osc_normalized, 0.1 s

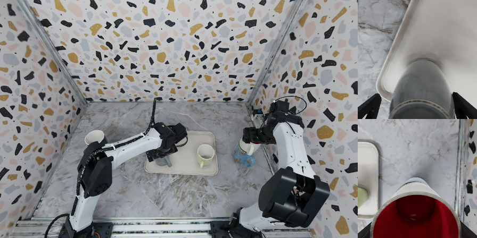R 333 -414 179, 34 0 -94, -1 -100 -1, 83. L 316 21 79, 26 20 -94, 43 -90 -8, 94. Camera -59 -55 792, 64 -2 -77, -1 -100 2

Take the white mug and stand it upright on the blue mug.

[-0.002, -0.001, 0.000, 0.000, 0.000, 0.000, 0.09, 0.004, -0.002, 0.007, -0.007, -0.002, -0.003, -1.00]
